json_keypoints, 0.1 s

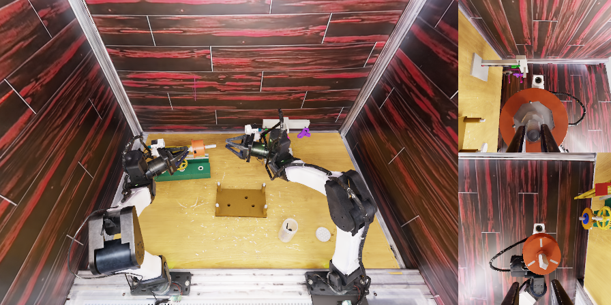R 413 65 279, 26 96 1, 1 1 -100, 30. L 390 230 266, 61 -79 0, 0 1 100, 12. Camera -124 62 885, 63 0 -77, 0 -100 -1
{"right": {"points": [381.7, -50.5, 277.6, 413.0, 64.9, 304.1, 413.7, 65.5, 254.3]}, "left": {"points": [316.2, 324.9, 265.8, 389.8, 230.2, 282.0, 389.6, 229.9, 250.3]}}

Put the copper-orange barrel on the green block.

{"right": {"points": [383.8, -48.7, 245.0, 415.6, 68.6, 260.9, 410.9, 65.9, 211.3]}, "left": {"points": [313.6, 338.5, 268.9, 385.7, 242.4, 276.9, 385.7, 242.8, 256.9]}}
